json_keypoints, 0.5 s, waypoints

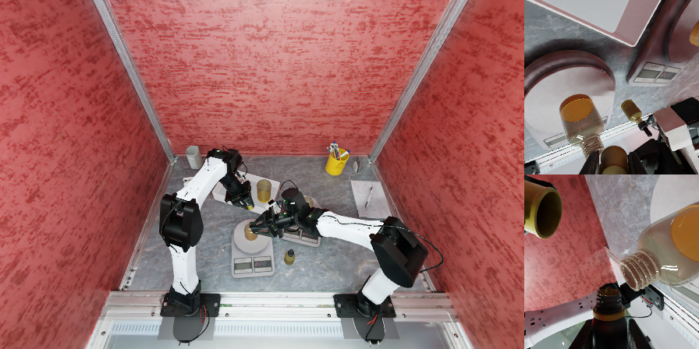R 218 81 156, -11 91 -39, -25 -41 -88, 25. L 311 105 163, -22 -49 -84, 15 -87 47, 20. Camera -129 55 872, 65 0 -76, 0 -100 0
{"right": {"points": [231.0, -28.2, 203.3, 223.8, 90.5, 176.0, 212.4, 72.4, 136.9]}, "left": {"points": [338.4, 164.2, 264.1, 314.5, 87.7, 172.5, 308.3, 122.8, 153.6]}}

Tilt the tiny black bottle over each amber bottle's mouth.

{"right": {"points": [241.2, -17.8, 225.3, 235.9, 94.8, 181.5, 216.6, 82.5, 162.4]}, "left": {"points": [338.4, 164.2, 264.1, 313.5, 93.4, 169.5, 309.3, 117.1, 156.7]}}
